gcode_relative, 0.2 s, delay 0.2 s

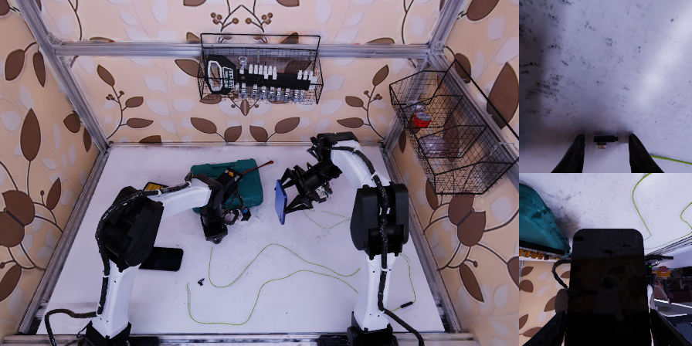R 356 -122 179, -21 75 -62, -96 -27 1, 71. L 330 87 16, -1 2 -100, -95 -32 1, 37. Camera -145 -45 895, 64 -1 -77, -1 -100 1

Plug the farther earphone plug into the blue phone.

T1 G91 G1 X0.0 Y0.0 Z0.0 A0.0 B0.0 C0.0 S50.0
T2 G91 G1 X0.0 Y0.2 Z-3.8 A0.0 B0.0 C0.0 S36.4
